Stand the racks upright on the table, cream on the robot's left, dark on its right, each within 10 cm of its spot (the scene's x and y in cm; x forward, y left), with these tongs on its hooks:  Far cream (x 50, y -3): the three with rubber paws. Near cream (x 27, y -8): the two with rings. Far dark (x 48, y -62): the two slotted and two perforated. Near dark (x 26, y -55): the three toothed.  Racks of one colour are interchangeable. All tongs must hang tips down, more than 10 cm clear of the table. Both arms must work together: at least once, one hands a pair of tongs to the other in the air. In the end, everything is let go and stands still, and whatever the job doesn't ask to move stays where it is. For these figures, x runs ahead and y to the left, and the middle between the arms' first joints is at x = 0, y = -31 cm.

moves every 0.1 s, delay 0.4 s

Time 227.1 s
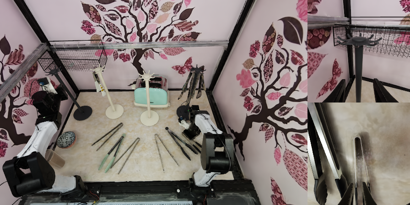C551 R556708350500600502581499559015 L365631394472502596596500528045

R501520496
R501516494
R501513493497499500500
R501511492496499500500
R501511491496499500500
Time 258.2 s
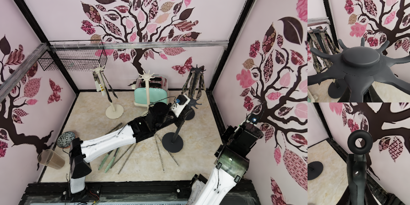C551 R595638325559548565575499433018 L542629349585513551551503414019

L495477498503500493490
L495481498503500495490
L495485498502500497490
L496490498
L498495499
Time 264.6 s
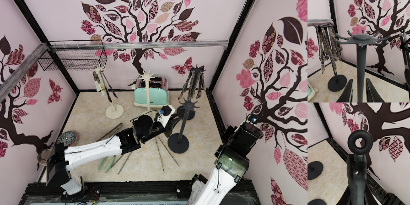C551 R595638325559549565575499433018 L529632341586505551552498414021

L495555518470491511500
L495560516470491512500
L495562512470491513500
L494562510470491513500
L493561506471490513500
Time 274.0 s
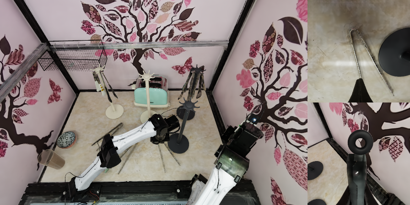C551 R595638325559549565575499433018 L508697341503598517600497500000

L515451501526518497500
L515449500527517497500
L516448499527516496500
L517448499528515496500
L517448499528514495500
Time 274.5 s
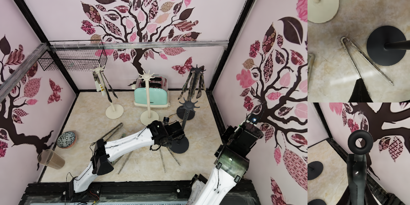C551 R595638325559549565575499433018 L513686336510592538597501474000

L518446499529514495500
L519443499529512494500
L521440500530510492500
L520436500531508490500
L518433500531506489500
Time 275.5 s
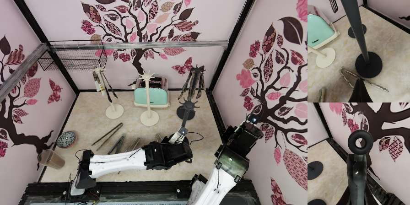C551 R595638325559549565575499433018 L527664327534558574581522445000

L487412505524488477500
L485430506517489481500
L486440515513490483500
L489448524510491485500
L491458520507494488500
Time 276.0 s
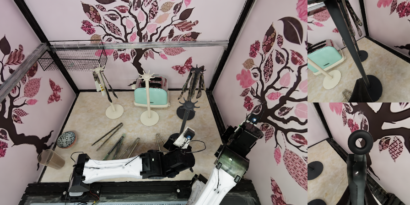C551 R595638325559549565575499433018 L532644326541526587584526453000

L491466516505495490500
L494474509503497492500
L496478504502498493500
L496479503502498494500
L496480503502498494500
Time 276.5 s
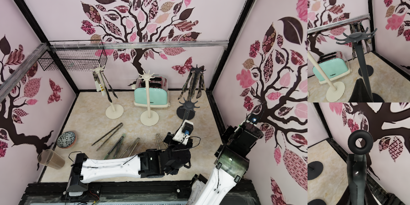C551 R595638325559549565575499433018 L531631330536510593591521463000

L496483503502498495500
L497490503501499497500
L497495502
L498497502
L498498501
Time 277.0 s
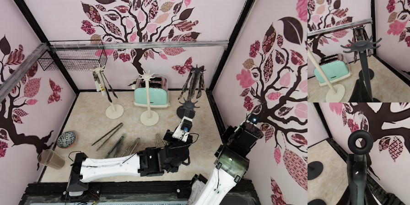C551 R595638325559549565575499433018 L530626331535506594592517465000

L499498500
L499498499
L499498499
hold
L499498499
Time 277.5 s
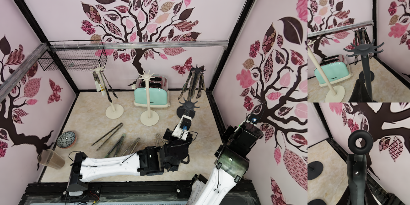C551 R595638325559549565575499433018 L530625332534505594593516466000

L499498499
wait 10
L501501500500500500520
L501501500500500500520
L501501500500500500515
hold
hold
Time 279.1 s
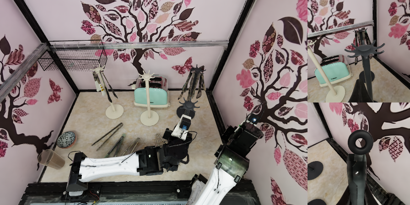C551 R595638325559549565575499433018 L529625332534505594593516466002

hold
L497500488
L493500477
L489508480496501500507
L488518486491502500507
L487531506485500501500
L487544521480500502500
L491543522482500503500
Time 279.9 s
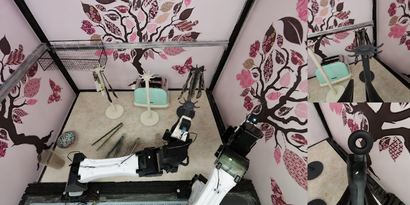C551 R595638325559549565575499433018 L529624329535505594592516465021

L489544521479499502500
L488546517476499501500
L492537511481499500500
L490546512479497502500
L490553512477496503500
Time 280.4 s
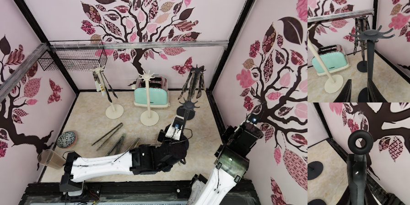C551 R595638325559549565575499433018 L524631331536520591592509462026

L489559513473495504500
L489566515472493506500
L490572512470493508500
L491575508470493509500
L493560503477495507500
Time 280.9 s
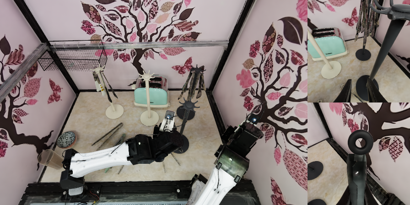C551 R595638325559549565575499433018 L519640336535540585593497463026

L492558502478494507500
L492557502477493507500
L491562505474491507500
L488567506472490508500
L484569503471489509500
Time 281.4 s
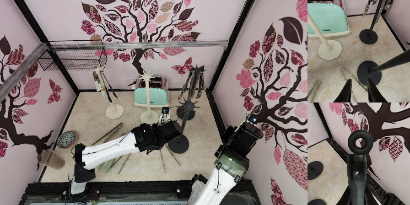C551 R595638325559549565575499433018 L516657342527565571596490472026

L484566500471488508500
L484562497471487508500
L483561495471487508500
L482560494471486508500
L480560492471486509500
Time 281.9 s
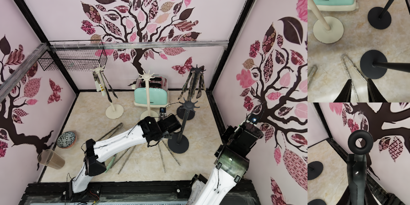C551 R595638325559549565575499433018 L513672345519583552598487485026

L480558491472485509500
L481554489474486509500
L482546488478488509500
L484540488483491508500
L486535489487493507500
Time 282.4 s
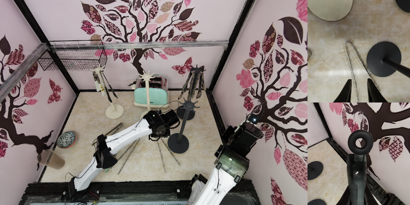C551 R595638325559549565575499433018 L510688346511596526599487504026

L487534491489494507500
L489531494491495506500
L491526497493495505500
L490528497493496506500
L489529497493496506500
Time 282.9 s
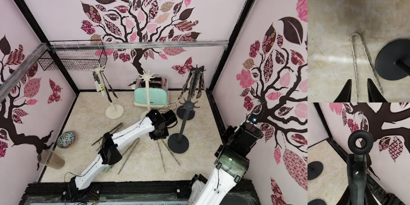C551 R595638325559549565575499433018 L507699345506599509598493516026

L488531496493496507500
L488530496493496507500
L489525497494497507500
L489522497495497507500
L489523497495498507500
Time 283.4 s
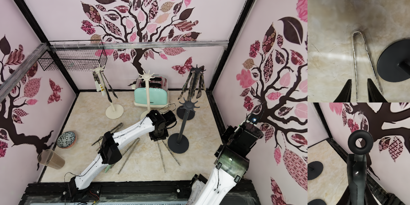C551 R595638325559549565575499433018 L507702344507600505598492519026

L489522497495498507500
L489522497495498507500
L489521497495498507500
L491515496496498506500
L493508496498499504500
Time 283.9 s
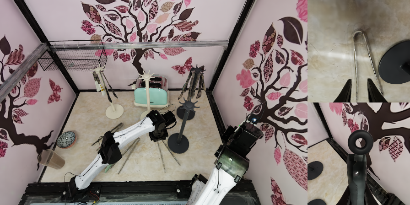C551 R595638325559549565575499433018 L507703344507600503598493520026

L496501497
L498498498
L501494500
L502494500
L502494500
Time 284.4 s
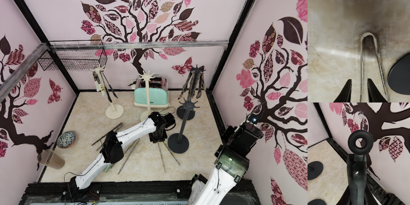C551 R595638325559549565575499433018 L504710344500600499597500523026

L502494501
L502494501
L502494501
L502494501
L502494501
L501494501
L501494501
L501495501
L501496501
L501497501
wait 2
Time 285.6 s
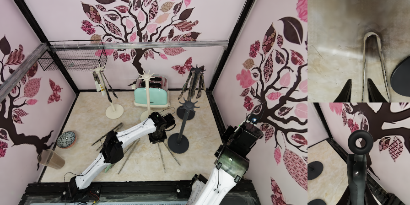C551 R595638325559549565575499433018 L503710343499600499597501523026

hold
L499502499
L499502499
L505509500499499500500
L511515501499497500500
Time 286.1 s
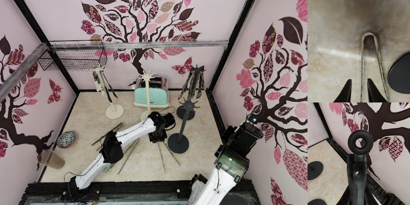C551 R595638325559549565575499433018 L504709344501600500597499523026

L510522502
L505533500498498502500
L498543496496498505500
L499540497497499504500
L502533500498499502500
L503529501
L502528500
L500528499498499502500
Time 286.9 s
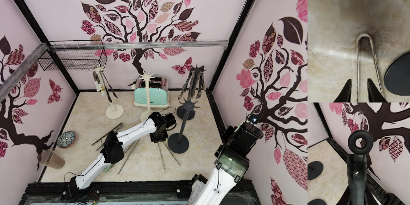C551 R595638325559549565575499433018 L506711344502600501597498525026

L499529498498499503500
L500527499498499502500
L500524499
L499522498498499502500
L498520498498499502500
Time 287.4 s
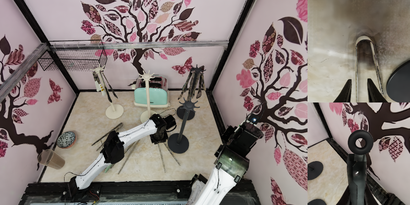C551 R595638325559549565575499433018 L506714345502600501597497525026

L498519498498499503500
L499516498498500502500
L500512499
L500509499499500501474
L500505499499500501474
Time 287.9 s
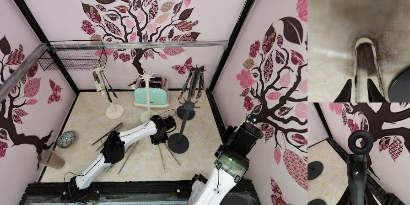C551 R595638325559549565575499433018 L506717345502600501597498525026

L501505499499500500490
L500505499
L500505499
L500505499
L500505499
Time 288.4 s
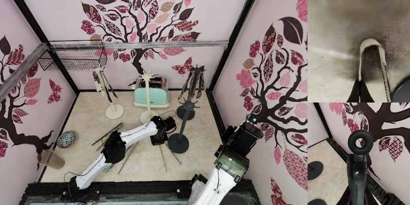C551 R595638325559549565575499433018 L506719344501600500597499526003

L500505499
L500505499
L500505499
L500505499
L500505499
L500505499
L500505499
L500505499
L500505499
L498488499
L497471499
L484461498
L471451496
L474447494505507500498
L486436500513513496498
L504433504519518492498
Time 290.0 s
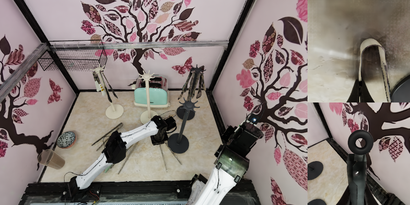C551 R595638325559549565575499433018 L507718345501600500597499526003

L512438504522521492498
L518444502523522493498
L518448501524522495498
L516446503525521495498
L515441505526520495498
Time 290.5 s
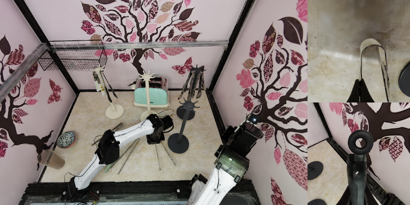C551 R595638325559549565575499433018 L500711343498600503598502519003

L515436506527519494498
L516433505528519493498
L515432505528518493498
L516431503529518494498
L517429502530517493498
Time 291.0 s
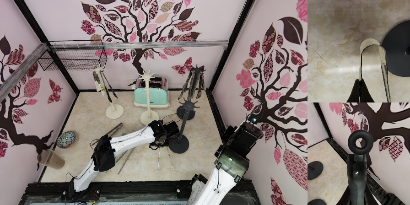C551 R595638325559549565575499433018 L508701339504597525599499490003

L516428501530516493498
L515425500531515493498
L515422501531513492498
L515419500532512491498
L515417499532510491498
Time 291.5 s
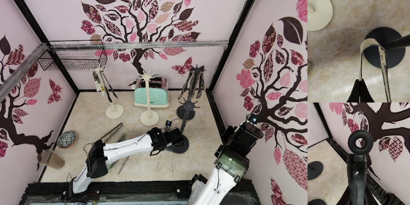C551 R595638325559549565575499433018 L514691336513588545595502468003

L508427503525506491498
L508424502526505489498
L507420500527504488498
L503427502523502489498
L504417500525501486498
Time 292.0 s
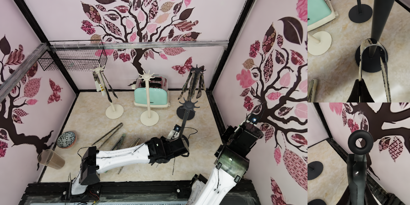C551 R595638325559549565575499433018 L523677331527571566586514450003

L500428501519500487498
L500419499522500485498
L497428501517499486498
L496417499521497484498
L493426500516496485498
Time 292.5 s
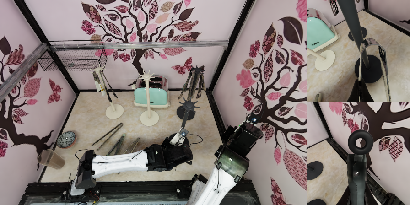C551 R595638325559549565575499433018 L528667329535554577582522447003

L492415498520495482498
L489424500516496484498
L485412501518493481498
L483422502514493482498
L480412501516491479498
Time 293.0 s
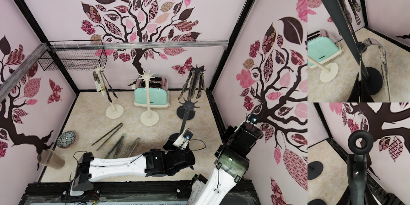C551 R595638325559549565575499433018 L532656327539538584582527450003

L479422502512493482498
L479431501509494484498
L480434511508494484498
L482433521509493483498
L483436518508494483498
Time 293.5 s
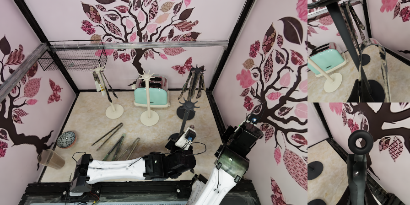C551 R595638325559549565575499433018 L534645327538521590586527457003

L482442515506495485498
L483451509504496487498
L485457504503497489498
L485458503503497489498
L485459503503498489498
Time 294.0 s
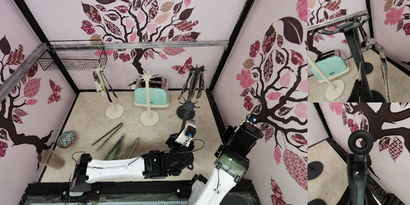C551 R595638325559549565575499433018 L533636330536511593589524462003

L486464503502498491498
L487470502502498493498
L489476502501499494498
L493486500501500496498
L499497500
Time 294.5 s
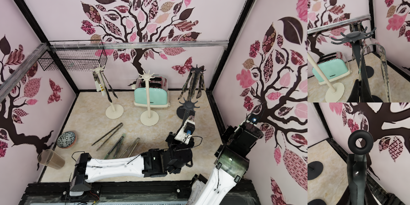C551 R595638325559549565575499433018 L533632331535508593591521464003

L503506500
L505511500499501504498
L504511500499500504498
L504511500499500503498
L504510500
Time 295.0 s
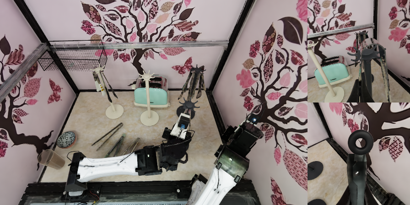C551 R595638325559549565575499433018 L528622331534503594593513466003

L504509500
L504508500
L504508500
L504507500
L503504500
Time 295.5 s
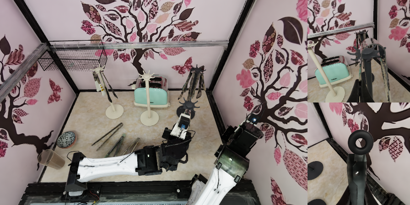C551 R595638325559549565575499433018 L528622331534504594593514466003

hold
L500498499
L499497499
L499497499
L502501508500498499498
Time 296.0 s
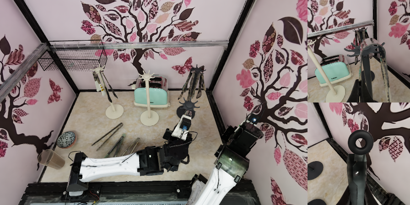C551 R595638325559549565575499433018 L530625332534505594593516466003

L505505516500495500498
L505506516500495500498
L504511518500496501498
L502513517
L502509516
L503508515
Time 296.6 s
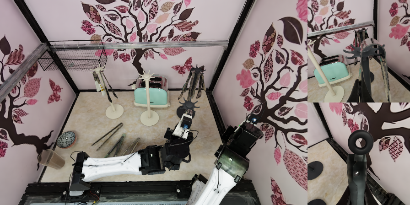C551 R595638325559549565575499433018 L531625333532505595593514467003

L504506511
L504507506
L504508504
L503510503
L502514503
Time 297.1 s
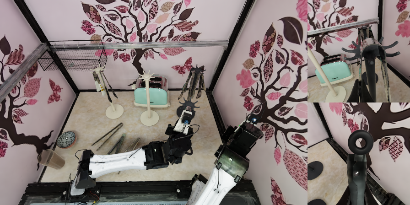C551 R595638325559549565575499433018 L531629340528505596595516472003

L501515504
L500510503
L500504503
L500502502
L500502502
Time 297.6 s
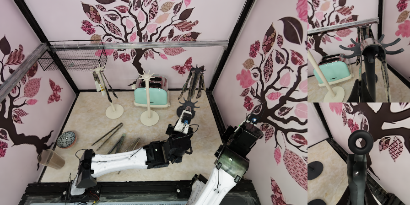C551 R595638325559549565575499433018 L532631341528505596595515471003

L500502502
L499502502
hold
hold
hold
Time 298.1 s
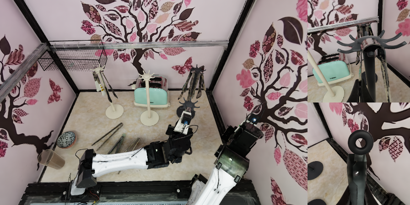C551 R595638325559549565575499433018 L532633341529505596595515471003

hold
hold
hold
hold
L499500500500500501518
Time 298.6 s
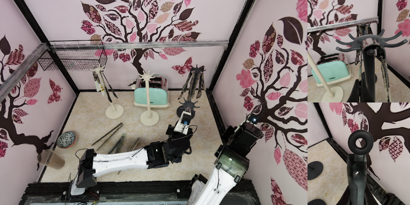C551 R595638325559548565575499433018 L532633341529504596595514471003

L499500500500500501518
L499499499500500501514
L500497498
L500496497
L500495497
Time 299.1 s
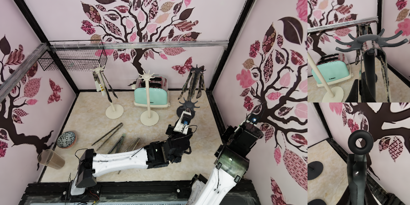C551 R595638325559548565575499433018 L532633342529505595594515470012

L500495497
L500495498
L496496484
L492496470
L484498466499501503500
L478498468499501507500
L468504492497500514500
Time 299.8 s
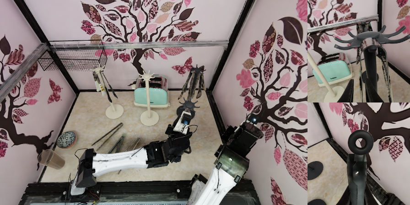C551 R595638325559548565575499433018 L532634342529506596594517471019

L462512511495499520500
L463523525493499523500
L467533531492500524500
L476538527492501522500
L479541525490501521500
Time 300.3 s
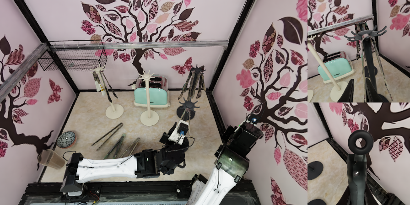C551 R595638325559548565575499433018 L525631331533509594591524466019

L480540523490502519500
L477537524489501518500
L474537525488501518500
L473536524487501517500
L474536522487501516500
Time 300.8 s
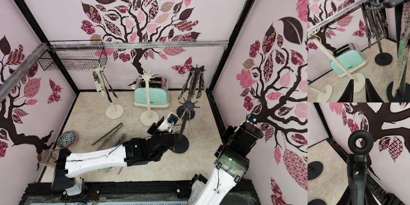C551 R595638325559548565575499433018 L512638342528524593584542464019

L472538520486501516500
L471540519485501515500
L471540517485501515500
L470540516484501514500
L470539515483501513500
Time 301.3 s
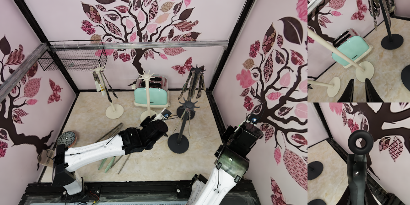C551 R595638325559548565575499433018 L503648352522539589576551459019

L469540514483500512500
L468541513482500511500
L467543512481499511500
L467545511480499510500
L466546509479499510500
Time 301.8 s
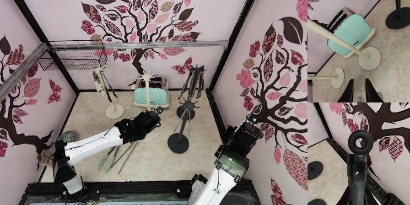C551 R595638325559548565575499433018 L490660361513558580567554450019

L466549508478498509500
L468550506478498509500
L467551504477498508500
L466550503477497507500
L467546501478497506500
